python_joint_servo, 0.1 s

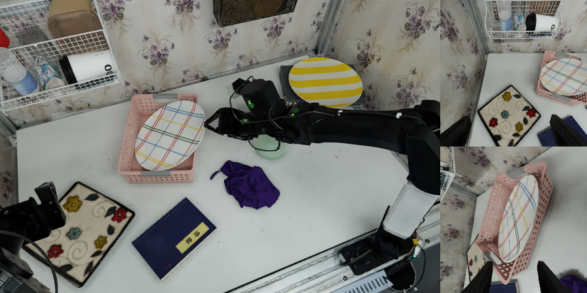R joints 32 103 71 -4 -8 51, 410 -3 162, 61 56 -56, 5 -73 -68, 51. L joints 37 58 73 -54 33 22, 257 396 331, 86 0 -51, 0 -100 1, 88. Camera -50 161 779, 53 -20 -83, -36 -93 0
right.servo_j([0.551, 1.799, 1.233, -0.069, -0.134, 0.885])
right.gripper.move(0.051)
left.servo_j([0.653, 1.004, 1.271, -0.942, 0.571, 0.386])
left.gripper.move(0.088)

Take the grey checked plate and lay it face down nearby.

right.servo_j([0.546, 1.819, 1.252, -0.153, -0.189, 0.815])
right.gripper.move(0.052)
